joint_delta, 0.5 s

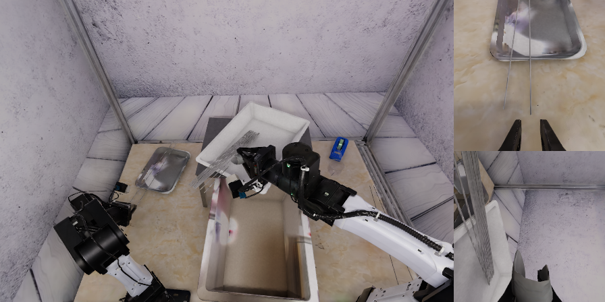R joints 52 82 77 -4 0 -90, 295 60 384, 64 75 -16, 10 12 99, 21. L joints 50 94 41 -9 42 51, 295 485 52, 74 -17 -66, -21 -98 1, 19. Camera -150 43 883, 67 9 -74, 9 -100 -4

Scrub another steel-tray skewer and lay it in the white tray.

R500500500500500500497 L474539497560488469501
